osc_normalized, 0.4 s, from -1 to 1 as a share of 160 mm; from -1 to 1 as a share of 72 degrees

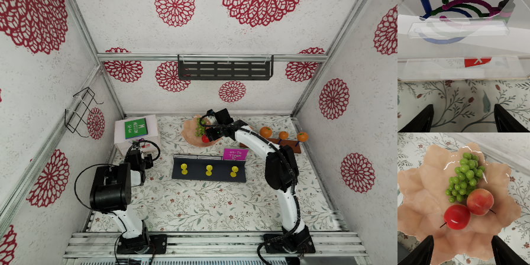R 512 -6 124, 55 33 -77, 52 -86 0, 71. L 403 381 36, 79 19 -58, 22 -98 -2, 73. Camera -115 75 894, 63 -1 -78, 0 -100 0

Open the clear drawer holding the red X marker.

[0.000, 0.000, 0.000, 0.000, 0.000, 0.000, -0.55, 0.005, 0.002, 0.004, 0.000, -0.005, 0.004, -0.57]
